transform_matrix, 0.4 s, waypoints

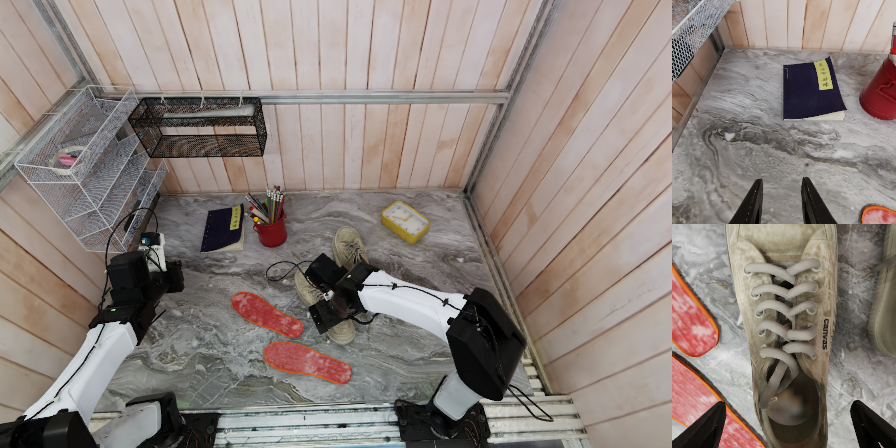R 236 -71 81, 25 12 -96, 47 -88 1, 92. L 341 342 159, 85 6 -52, 7 -100 0, 30. Camera -134 -55 869, 64 -3 -76, -3 -100 0
right matrix: 0.845 0.473 0.248 0.236 0.457 -0.881 0.123 -0.071 0.277 0.010 -0.961 0.081; gripper: 0.092
left matrix: 0.522 0.071 0.850 0.341 0.039 -0.997 0.060 0.342 0.852 0.002 -0.523 0.159; gripper: 0.030

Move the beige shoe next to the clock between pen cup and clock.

right matrix: 0.833 0.489 0.258 0.243 0.469 -0.872 0.139 -0.063 0.293 0.005 -0.956 0.023; gripper: 0.093
left matrix: 0.522 0.071 0.850 0.341 0.039 -0.997 0.060 0.342 0.852 0.002 -0.524 0.159
